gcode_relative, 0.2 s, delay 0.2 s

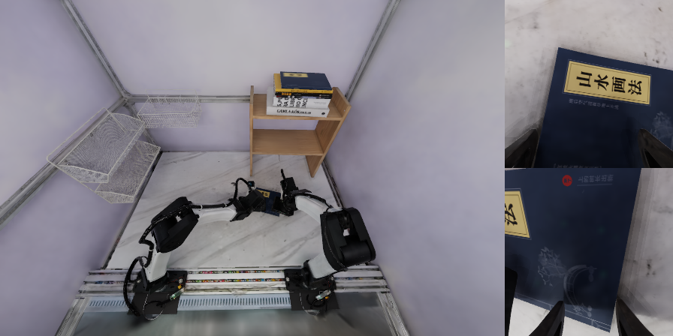R 298 -201 22, 22 25 -94, -21 -93 -30, 46. L 347 -87 24, 62 -27 -73, -17 -96 21, 91. Camera -56 -61 795, 63 -1 -77, -1 -100 1

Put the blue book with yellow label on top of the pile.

T1 G91 G1 X17.3 Y13.9 Z-0.8 A0.0 B0.3 C1.7 S45.5
T2 G91 G1 X14.4 Y15.3 Z-1.8 A0.4 B0.2 C0.7 S89.8
